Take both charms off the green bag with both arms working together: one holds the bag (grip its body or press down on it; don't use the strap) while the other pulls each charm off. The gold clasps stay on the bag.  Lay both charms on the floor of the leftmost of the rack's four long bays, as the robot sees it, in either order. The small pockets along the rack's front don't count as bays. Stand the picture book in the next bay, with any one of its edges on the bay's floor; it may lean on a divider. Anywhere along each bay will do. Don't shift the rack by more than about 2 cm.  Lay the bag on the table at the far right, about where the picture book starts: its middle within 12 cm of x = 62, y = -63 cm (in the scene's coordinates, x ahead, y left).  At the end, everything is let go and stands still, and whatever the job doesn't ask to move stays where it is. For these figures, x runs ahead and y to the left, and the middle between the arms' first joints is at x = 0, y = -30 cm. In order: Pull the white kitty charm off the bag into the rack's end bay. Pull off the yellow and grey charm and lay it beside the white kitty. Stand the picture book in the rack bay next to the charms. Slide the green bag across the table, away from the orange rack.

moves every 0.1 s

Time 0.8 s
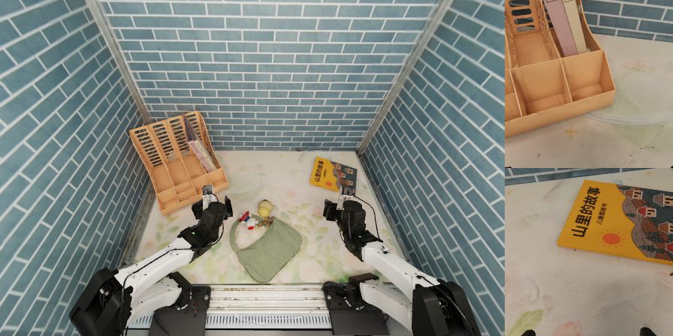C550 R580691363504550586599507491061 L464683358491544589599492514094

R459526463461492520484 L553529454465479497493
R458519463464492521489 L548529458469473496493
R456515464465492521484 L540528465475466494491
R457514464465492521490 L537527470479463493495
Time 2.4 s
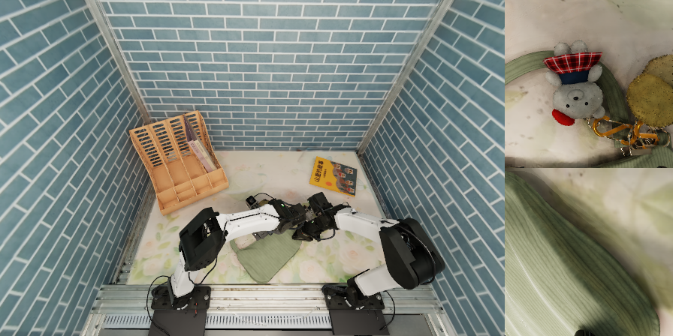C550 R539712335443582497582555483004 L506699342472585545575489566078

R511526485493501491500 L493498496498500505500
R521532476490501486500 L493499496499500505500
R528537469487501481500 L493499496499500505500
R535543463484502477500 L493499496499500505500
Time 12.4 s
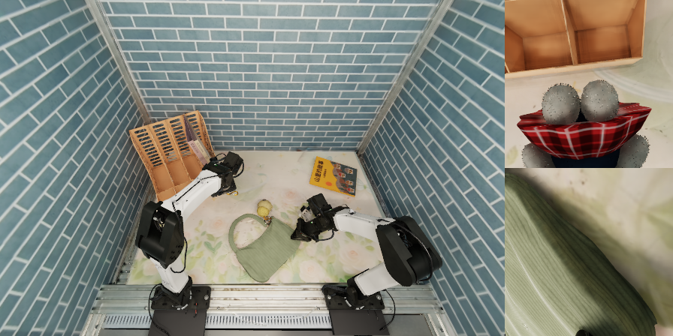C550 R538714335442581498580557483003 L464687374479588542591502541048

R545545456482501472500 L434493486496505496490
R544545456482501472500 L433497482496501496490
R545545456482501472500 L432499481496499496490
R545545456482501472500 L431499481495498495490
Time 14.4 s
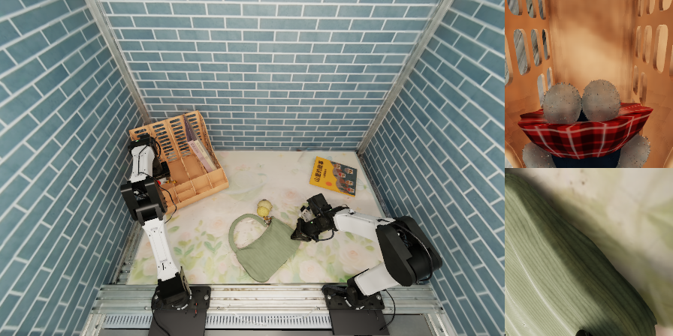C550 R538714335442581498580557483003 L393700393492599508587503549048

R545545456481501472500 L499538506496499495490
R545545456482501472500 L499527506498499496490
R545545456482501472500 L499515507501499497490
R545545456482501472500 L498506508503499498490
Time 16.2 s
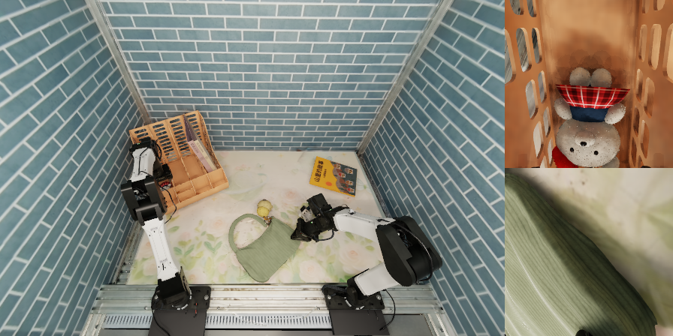C550 R538714335442581498580557483003 L393703393494599508587502549061

R545545456481501472500 L499482507507500502500
R545545456481501472500 L499489507505500501500
R545545456481501472500 L499493506504500501500
R545545456481501472500 L499494506504500501500
R545545456482501472500 L499493506504500501500
R545545456481501472500 L499494506504500501500
R545545456481502472500 L499494506504500501500
R545545456481501472500 L499494506504500501500
R545545456481501472500 L499494506504500501500
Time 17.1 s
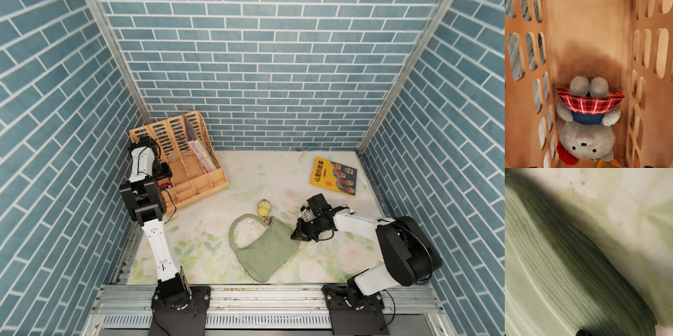C550 R538714335442581498580557483003 L393701393493599510587501549063

R545545456482501472500 L499494506504500501500
R545545456482501472500 L500494505504500500500
R545545456481501472500 L500495503
R545545456481502472500 L500496501
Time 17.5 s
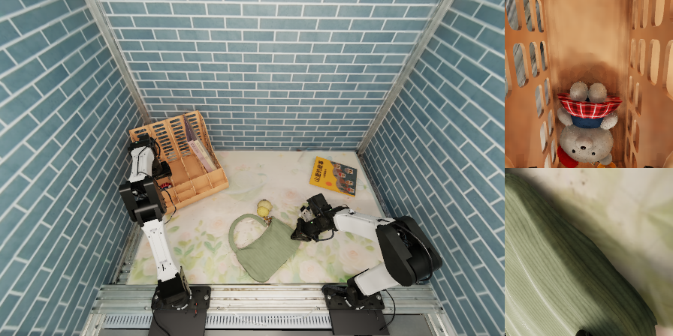C550 R538714335442581498580557483003 L393700394492599513587501549063

R545545456481501472500 L501498501
R545545456482501472500
R545545456482501472500
R545545456482501472500 L505502493495500497493
R545545456481502472500 L508505486490500494493
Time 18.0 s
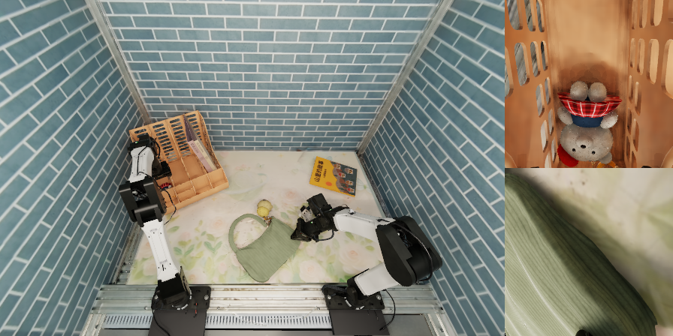C550 R538714335442581498580557483003 L393700394492599513587501549061

R545545456481502472500 L512510480485500491481
R545545456481501472500 L514521477481499489485
R545545456481501472500 L513541478481499490469
R545545456481501472500 L511552480483499491476
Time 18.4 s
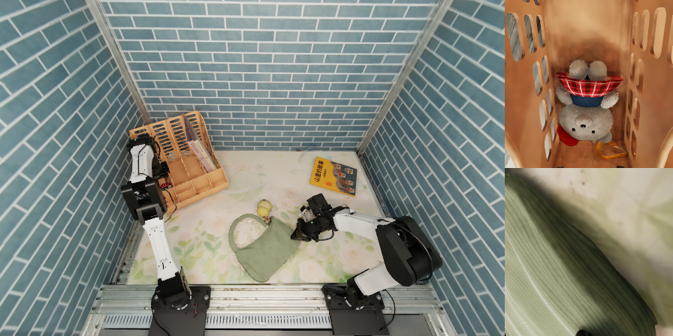C550 R538714335442581498580557483003 L395700390497600503587501549025

R545545456482501472500 L508555486488499493485
R545545456481501472500 L505554493493499495500
R545545456481501472500 L498545507501499499500
R545545456481501472500 L492535519507499502500
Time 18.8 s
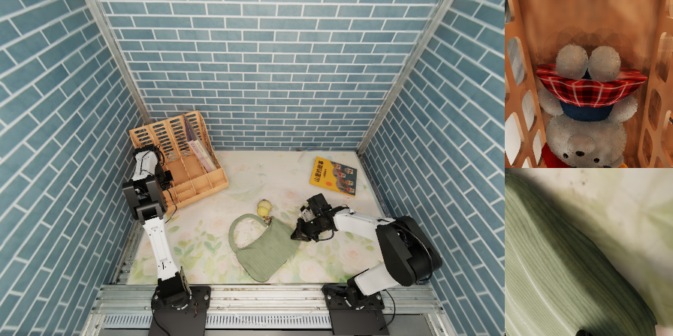C550 R538714335442581498580557483003 L396712387500600497587502549017

R545545456481501472500 L486520530514499506500
R545545456481502472500 L482511536518499508500
R545545456481502472500 L480506539520499509500
R545545456482501472500 L477502543522499511500
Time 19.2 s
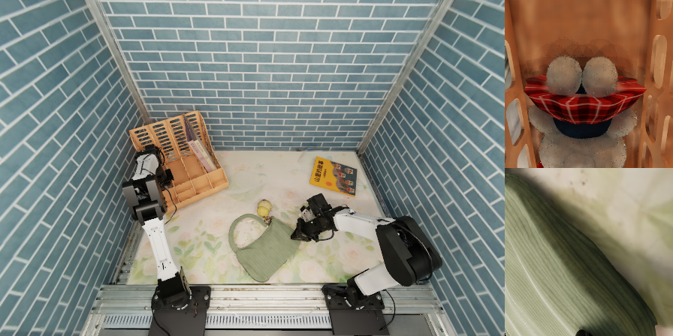C550 R538714335442581498580557483003 L393715396493599512587500549017

R545545456482501472500 L480492536521499511500
R545545456481501472500 L483482527519499510500
R545545456481501472500 L492463509514500508500
R545545456481501472500 L499446497511500506500
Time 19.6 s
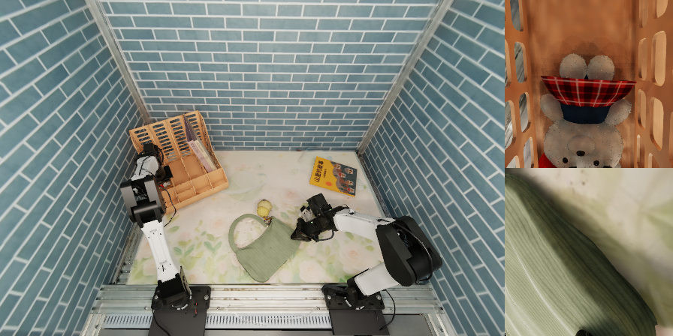C550 R538714335442581498580557483003 L390710401485595527587499549017

R545545456481501472500 L509437482508501505500
R545545456482501472500 L516437471507501504500
R545545456482501472500 L529458452505505503500
R545545456481501471500 L540478441503508502500
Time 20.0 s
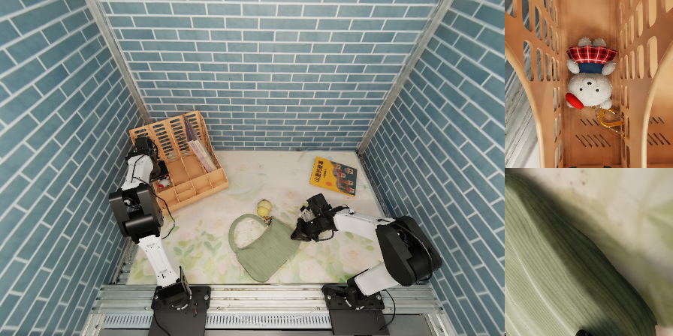C550 R538714335442581498580557483003 L395691389482592535588499548017

R545545456481501472500 L549493437504511502500
R545545456481501472500 L550493444507513503500
R545545456481501472500 L555492454510514503505
R545545456481502472500 L561491462511516502505
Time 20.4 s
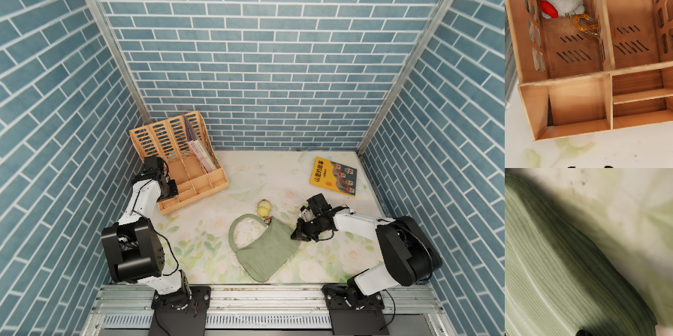C550 R538714335442581498580557483003 L413689366485590541593500536020

R545545456481501472500 L570493474511517501513
R545545456481501472500 L575497480510517500510
R545545456481502472500 L577500484509516499514
R545545456481501472500 L576501483509514499509
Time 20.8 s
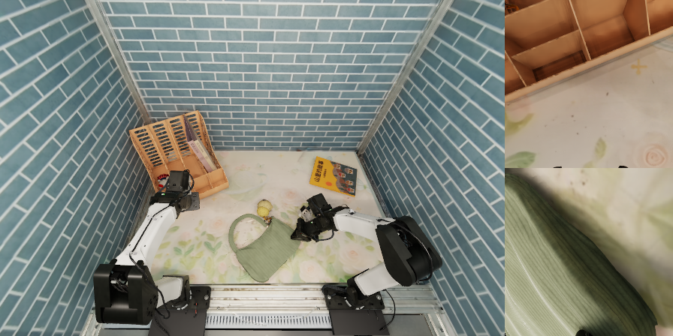C550 R538714335442581498580557483003 L435687358494586551599499514035

R545545456481501472500 L574500483509512499514
R545545456482501472500 L574499483509511498510
R545545456481501472500 L573499483509509498515
R545545456481501472500 L573500484509509498510
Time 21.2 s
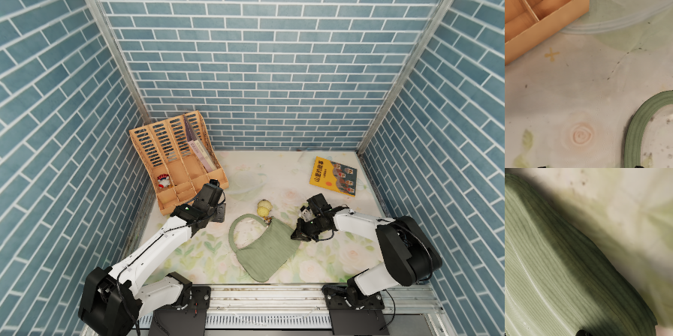C550 R538714335442581498580557483003 L462687350507582557600498491053

R545545456482501472500 L574500484509508498514
R545545456481502472500 L574500485509508498509
R545545456481501472500 L573505489509508498513
R545545456482501472500 L574504494510508497509
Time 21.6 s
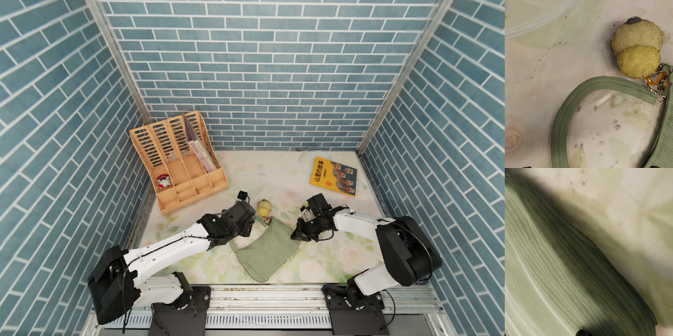C550 R538714335442581498580557483003 L489690340518578560595501470072

R545545455481501472500 L560514512509503496507
R545545456481501471500 L546524526507500495500
R545545456481502471500 L528526531506497495500
R545545456482501472500 L518522529505497495500
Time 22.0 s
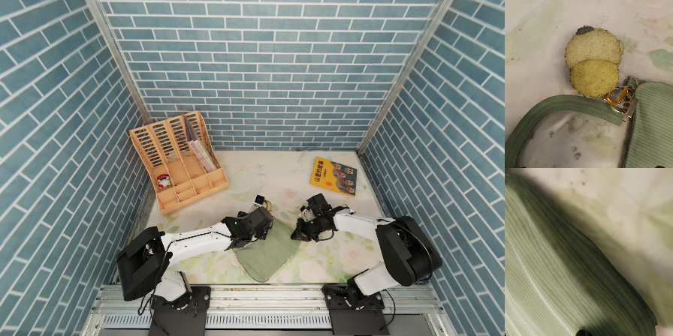C550 R538714335442581498580557483003 L502699344521575562594501466076

R545545456482501472500 L511513520504498496500
R545545456481501472500 L508507513503499497500
R545545456481501471500 L505505508
R545545456481502472500 L503506505
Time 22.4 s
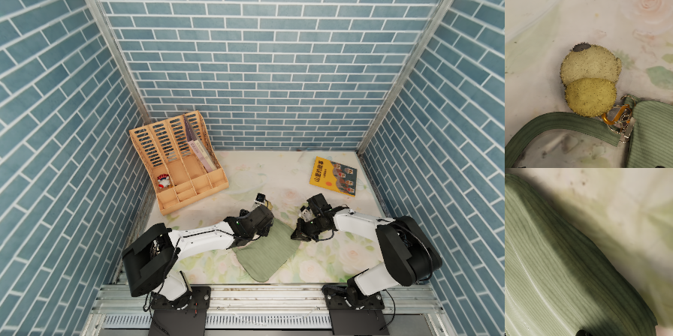C550 R538714335442581498580557483003 L504699347524572565594499467076

R545545456481502472500 L501508504
R545545456482501472500 L501508504
R545545456481501471500 L501508504
R545545455481501471500 L501508503
R545545456481501472500 L501508504
R545545456481502472500 L500509504
R545545456482502472500 L501509503
R545545455481501471500 L500509503
R545545455481501471500 L500509503
R545545456481502472500 L500509503
R545545456481502472500 L500509503
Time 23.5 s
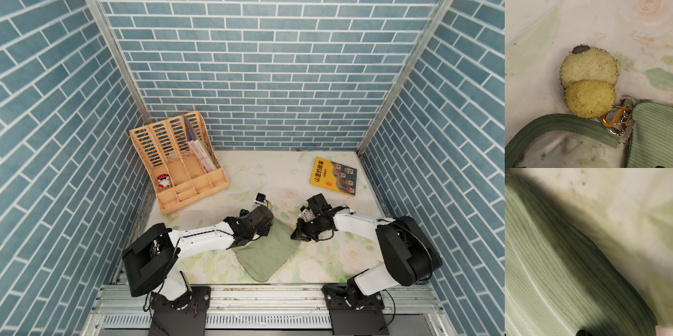C550 R538714335442581498580557483003 L504699347524572565594499467076

R545545456481502471500 L500508503
R545545456482501472500 L500508503
R545545456482501472500 L500507502
R545545456481501472500 L500507502
R545545456481502471500 L500507502
R545545455481501471500 L500507502
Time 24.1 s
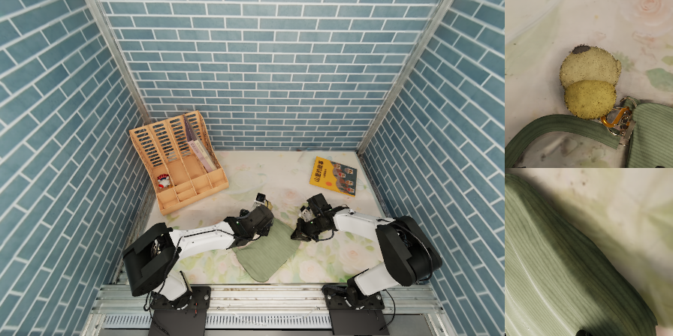C550 R538714335442581498580557483003 L504700348524572565594499467076

R545545456481501471500 L500507502
R545545456481501472500 L500506502
R545545456481502472500 L500503501
R545545455481501471500
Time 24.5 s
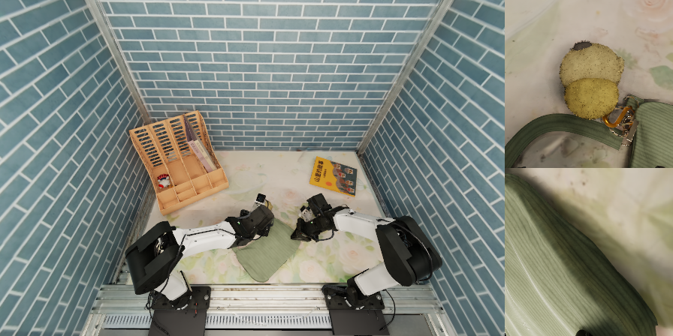C550 R538714335442581498580557483003 L504701348523573565595499467076

R545545455481501471500
R545545456481502472500
R545545456481502471500 L504511509
R545545455481501471500 L507521518
R545545456482501472500 L511533527
R545545455482501472500 L515536532
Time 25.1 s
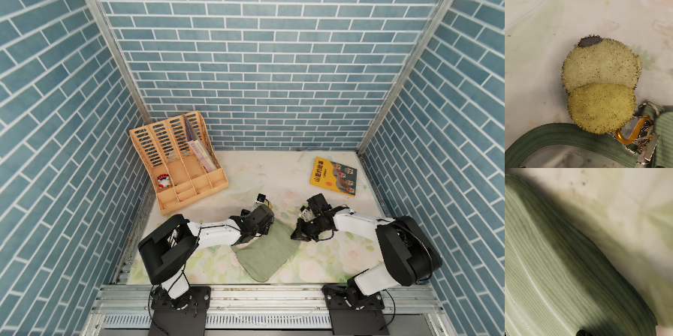C550 R538714335442581498580557483003 L504711353519575564595502469076

R545545456481502472500 L520530533502501497500
R545545455481502471500 L523521533503502495500
R545545456481501471500 L525509531504502493500
R545545455481501472500 L524503527504502493500
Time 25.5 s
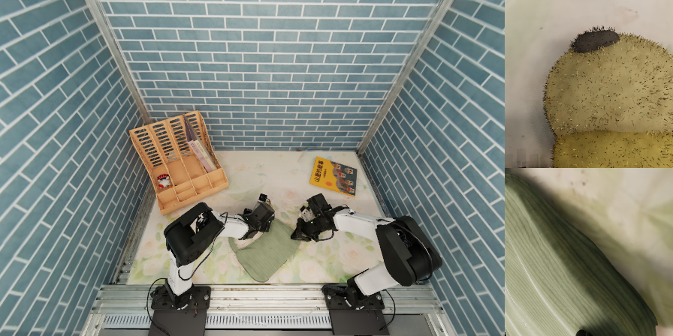C550 R538714335442581498580557483003 L506722361518575563595503470076

R545545456482501472500 L519498519504502494500
R545545456481501471500 L515495511503502496500
R545545455481502471500 L510495505501502497500
R545545456481502472500 L508495504
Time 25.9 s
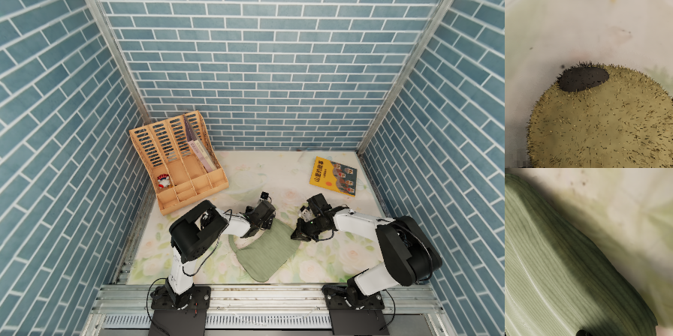C550 R538714335442581498580557483003 L508723364520574565595501469076

R545545456481501472500 L508495504
R545545455482501472500 L507495504
R545545455481501471500 L507495504
R545545455481502471500 L506496503
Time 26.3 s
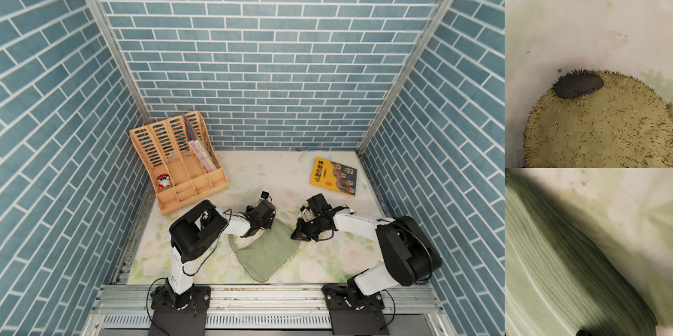C550 R538714335442581498580557483003 L509722364521573564595500468076

R545545455481502471500 L505497502
R545545456481501472500 L505497502
R545545456482501472500 L505497502
R545545456482501471500 L505497502
R545545455481502471500 L504497502
R545545456481502472500 L502499501
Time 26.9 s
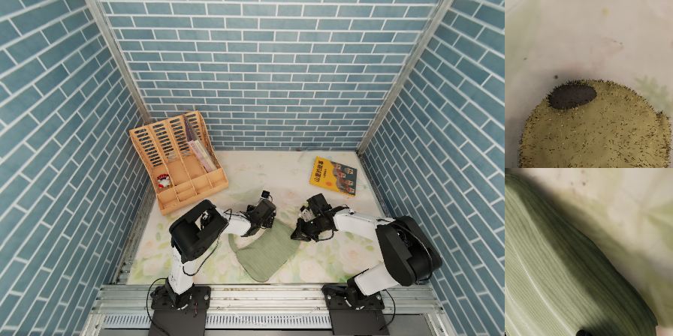C550 R538714335442581498580557483003 L510721365522573565595499468076

R545545455481501471500
R545545455482501471500
R545545456481501471500
R545545456481502471500 L500500500500500500460
R545545455481502471500 L500500500500500500460
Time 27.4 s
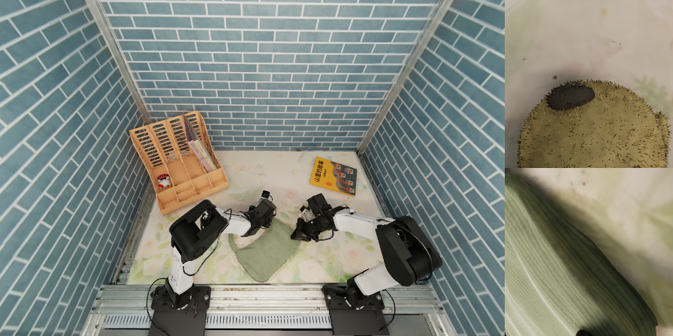C550 R538714335442581498580557483003 L510721365523573564595499467051

R545545456481502472500 L500500500500500500460
R545545455482501472500 L499500500501499500460
R545545455482501471500 L499500500501499500460
R545545455481502471500 L499500500501499500460
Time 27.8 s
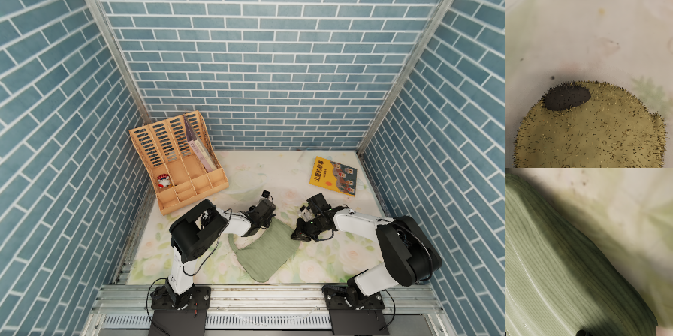C550 R538714335442581498580557483003 L510721365523573564594499467044

R545545456481502471500
R545545455481501471500
R545545455482501471500 L497493507504497500490
R545545455482501471500 L495486513507494499490
R545545455481502471500 L492479520510492498490
R545545455481502471500 L490471527513489497490
R545545455481501471500 L488464532516487496490
R545545455481501471500 L486458538519485495490
R545545455481501471500 L484452542521483495490
R546545455481502471500 L482446545522482494490
R546545454481502471500 L481434536518485495490
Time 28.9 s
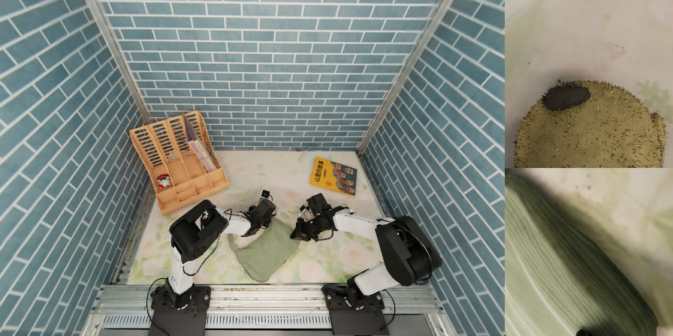C550 R538714336441581499580558484003 L510721366521572566595501468044

R547545454481502471500 L480422528513489495490
R547545453480502471500 L480410516507494497490
R547545453480502471500 L489414495498503498490
R547545453480502471500 L493447478491508503490
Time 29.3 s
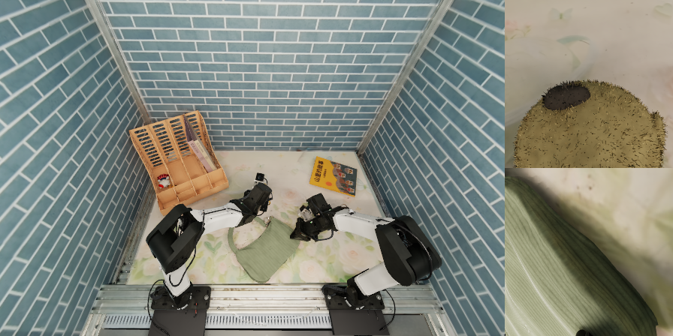C550 R538714336441581499580558484003 L506695373521563575597497475044

R547545453480502471500 L492480472486510507490
R547545453480502471500 L492502475487508508490
R547545453480502471500 L495504481491506506490
R547545453480502471500 L498497488495504502490
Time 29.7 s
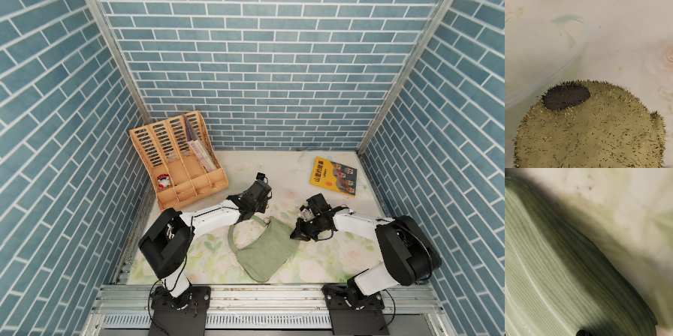C550 R538714336441581499580558484003 L504694368521572567596500471044

R547545453480502471500 L500492492498503500490
R547545453480502471500 L501489495
R547545453480502471500 L502488495
R547545453480502471500 L502488496
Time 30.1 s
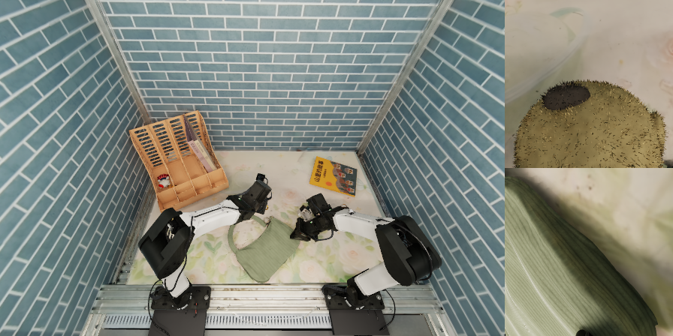C550 R538714336441581499580558484003 L503695367520573565595501470044

R547545453480502471500 L502487496
R547545453480502471500 L502487497
R547545453480502471500 L502487497
R547545453480502471500 L502487496500502498490
R547545453480502471500 L502487496501502498490
R547545453480502471500 L502487496501502498490
R547545453480502471500 L502487497501502498490
R547545453480502471500 L502487497
R547545453480502471500 L502487497
R547545453480502471500 L502487497
R547545453480502471500 L502487497
R547545453480502471500 L502487497
R547545453480502471500 L501488497
R547545453480502471500 L501491498
R547545453480502471500 L501495499
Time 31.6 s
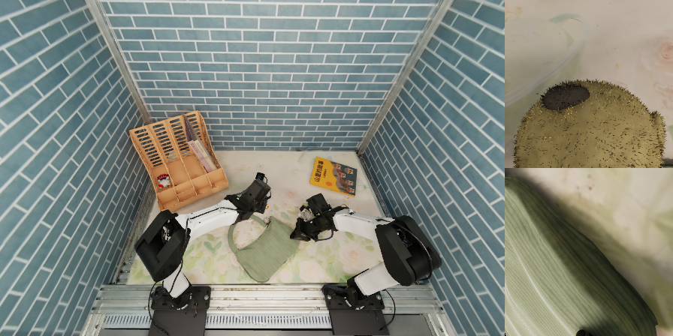C550 R538714336441581499580558484003 L503693367522572565595499469044

R547545453480502471500
R547545453480502471500
R547545453480502471500
R547545453480502471500
R547545453480502471500 L494497505498496500490
R547545453480502471500 L486496509496491500490
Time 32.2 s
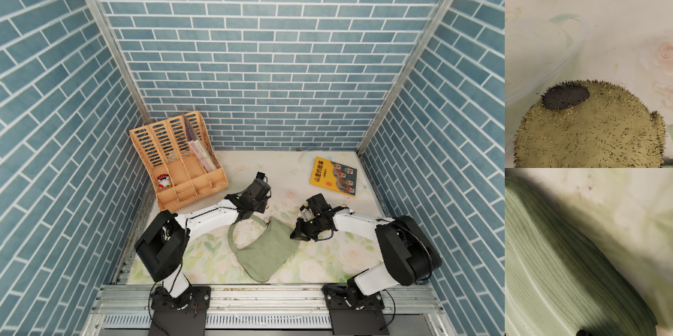C550 R538714336441581499580558484003 L503692366522573565595500469044

R547545453480502471500 L475494516492482500490
R547545453480502471500 L464496522489474501490
R540538460483501475500 L453501524486469502490
R532531468486501480500 L445509522483466504490
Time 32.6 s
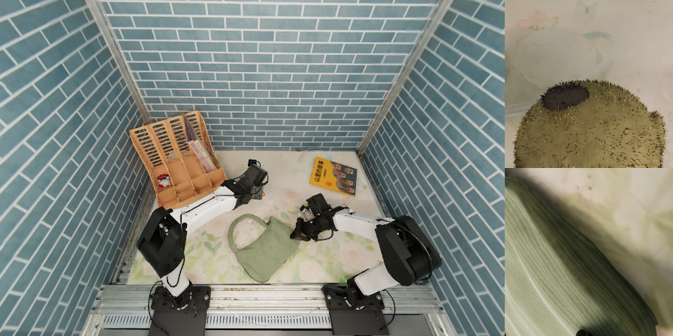C550 R538714336441581499580558484003 L496683375511576564599494490044

R520521479491500487500 L430514512481466505490
R509513488495499493500 L419514505480466505490
R503499493497499497500 L411514492482470504490
R497485499499499500500 L410513483484475503490
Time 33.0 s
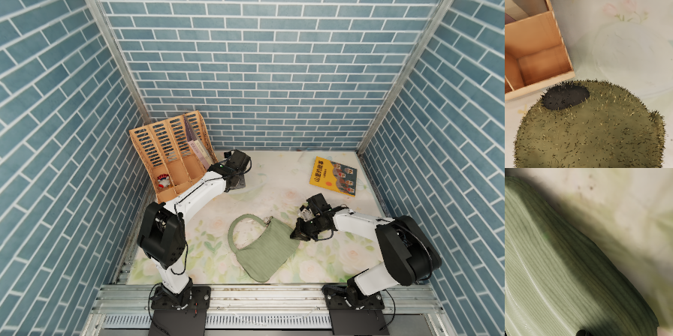C550 R538714336441581499580558484003 L473683379491584553597496522044

R502466502501499499505 L413511473486482502490
R507449505502500498500 L416507467488487500490
R529453520510502496511 L419507466489490499490
R550467532515504493510 L422510467489493499490
